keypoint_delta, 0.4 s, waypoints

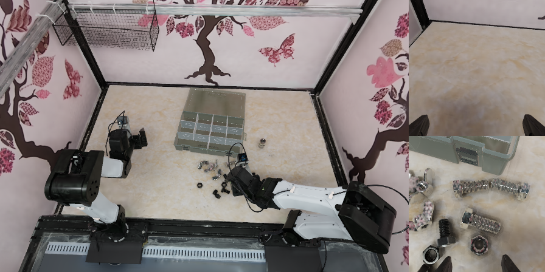R 142 843 356, -12 78 61, 98 2 17, 44. L -307 804 556, -8 39 92, 100 -1 9, 88. Camera 897, 0 83 55, 100 0 0

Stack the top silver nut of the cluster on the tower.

R500504500501498505510495504 L500500500
